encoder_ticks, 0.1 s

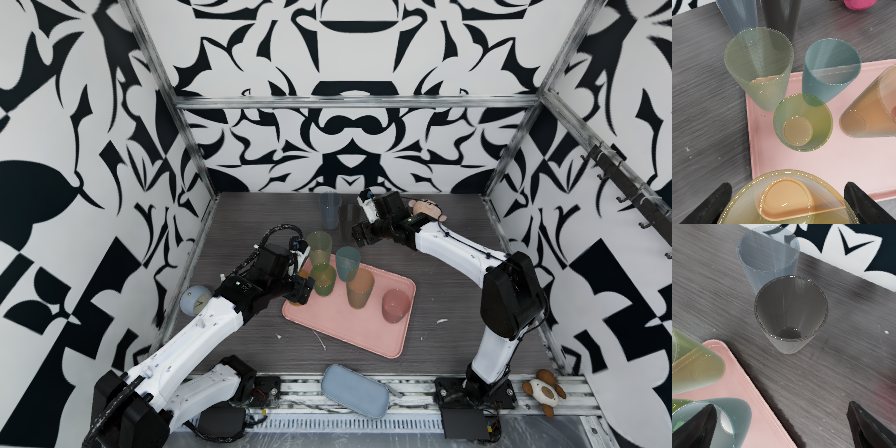R joints 34 104 83 -25 1 0, 426 -33 178, 59 37 -72, 53 -85 0, 89. L joints -31 56 44 -35 0 0, 251 159 176, 58 -34 -74, -50 -87 1, 81. Camera -146 61 896, 63 0 -78, 0 -100 0
2429,3236,2998,1761,2061,2053,89,1693,2681,2552,1645,2048,2046,81

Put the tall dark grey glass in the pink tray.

2421,3298,3075,1756,2052,2047,90,1696,2664,2541,1669,2044,2052,75
